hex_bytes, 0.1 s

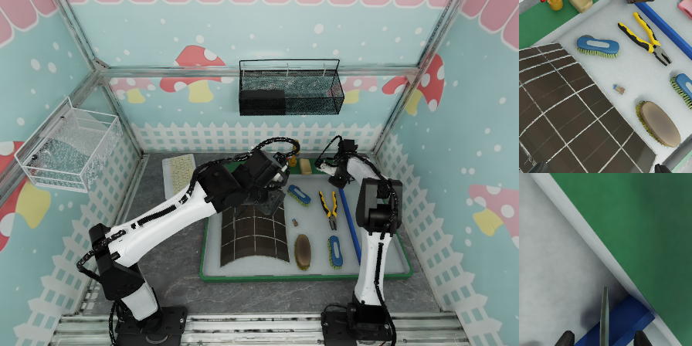R 349 837 655, 10 92 37, 55 -36 76, 39. L 40 579 400, 41 77 49, 76 0 -65, 64. Camera 878, 1 77 64, 100 -2 0

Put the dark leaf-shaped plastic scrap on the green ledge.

7FF8068028008008009688008008008008008004E3
